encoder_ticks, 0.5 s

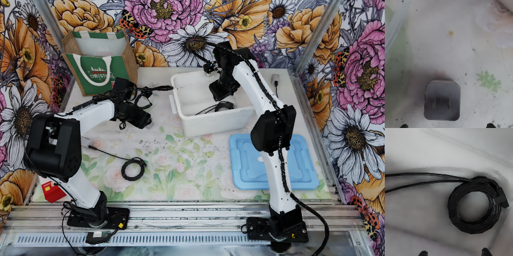R joints 23 136 141 -80 0 -16, 463 -94 148, 24 10 -97, 62 -78 7, 40. L joints -8 95 60 -27 12 19, 378 210 79, 42 -28 -87, -52 -85 2, 60. Camera -162 -7 844, 55 2 -83, 6 -100 2
2313,3600,3653,1132,2050,1869,40,1951,3134,2734,1737,2182,2262,60

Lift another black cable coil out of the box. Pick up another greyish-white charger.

2291,3721,3694,1091,2030,1671,40,1944,3176,2707,1822,2164,2249,60
